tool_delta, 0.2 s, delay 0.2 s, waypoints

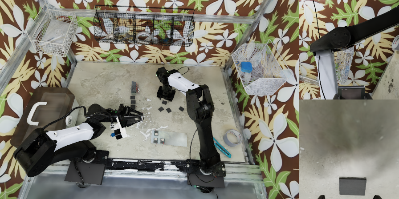R 111 894 549, -1 100 3, 94 2 -34, 47. L -29 652 312, 98 -16 -9, 13 95 -28, 22. Camera 926, 1 85 52, 100 -2 0

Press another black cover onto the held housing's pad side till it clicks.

R499503517497498500499 L501500500500501500487
